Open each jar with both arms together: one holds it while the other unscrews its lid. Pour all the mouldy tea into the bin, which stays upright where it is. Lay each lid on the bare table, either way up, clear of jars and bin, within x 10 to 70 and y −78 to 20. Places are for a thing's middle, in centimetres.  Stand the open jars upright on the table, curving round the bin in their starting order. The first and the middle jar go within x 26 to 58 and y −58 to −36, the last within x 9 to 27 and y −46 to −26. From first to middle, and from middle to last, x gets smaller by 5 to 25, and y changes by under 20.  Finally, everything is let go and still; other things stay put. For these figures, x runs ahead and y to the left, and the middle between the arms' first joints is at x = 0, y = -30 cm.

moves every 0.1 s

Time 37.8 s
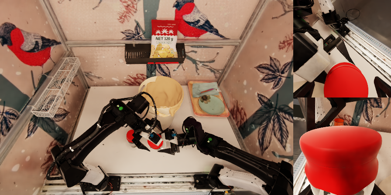C550 R512670313408538500495487599071 L509653311564571473436531429094

hold
hold
L499500499499500500460
L499500499499500500460
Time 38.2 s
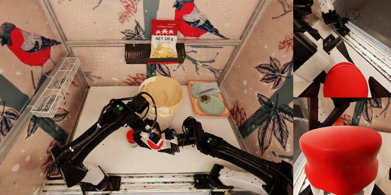C550 R512669313408538500495487599071 L509653310564572473436530429070

L500500499499500500460
L501499500500500500460
L501499500500500500460
L501499500500500500460
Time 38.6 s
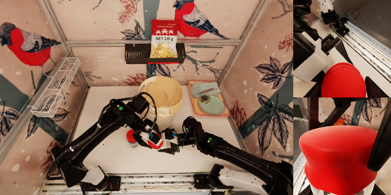C550 R512669313408538501495487599071 L509653310564572472436530429064

L501499501498493498490
L501499501495485497490
L501498502492472495490
R499498501 L501496503489462494490
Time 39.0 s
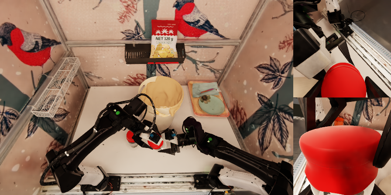C550 R512670313408539500494487599071 L509654310570568479448529420064

R499497501 L501495504486455493490
R499497501 L502495506483450493490
R499497503 L502495509481446492490
R500497505 L501496511480444492490
